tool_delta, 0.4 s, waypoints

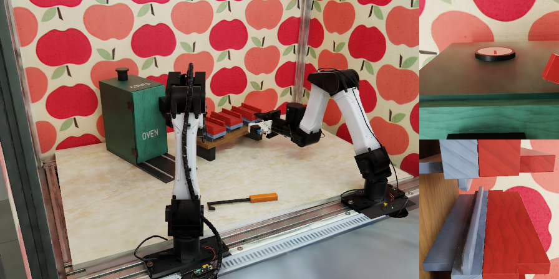R 186 529 1437, -69 0 73, 0 -100 0, 30. L -156 422 1275, -62 1 78, 0 100 -1, 50. Camera 632, 0 40 92, 100 0 0

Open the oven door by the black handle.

R500500500500500500485 L500500500500500500495
